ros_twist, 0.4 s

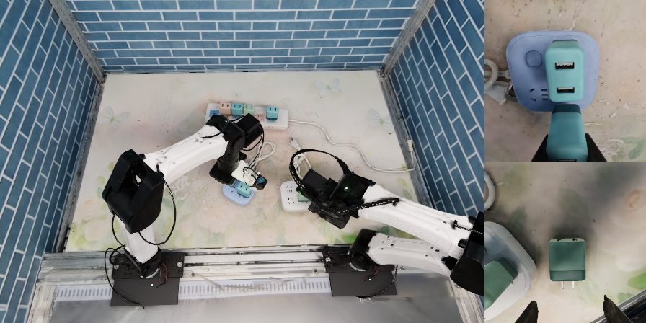R 127 -219 75, 21 -15 -97, -58 -82 0, 54. L 235 68 96, 0 1 -100, -86 52 0, 26. Camera -131 50 901, 46 -3 -89, -3 -100 1

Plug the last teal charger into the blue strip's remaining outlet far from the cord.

right_twist: {linear: {x: 0.015, y: -0.010, z: -0.061}, angular: {x: 0.00, y: 0.00, z: 0.00}}
right_gripper: {position: 0.053}
left_twist: {linear: {x: -0.012, y: -0.021, z: -0.013}, angular: {x: -0.05, y: -0.03, z: 0.01}}
left_gripper: {position: 0.000}
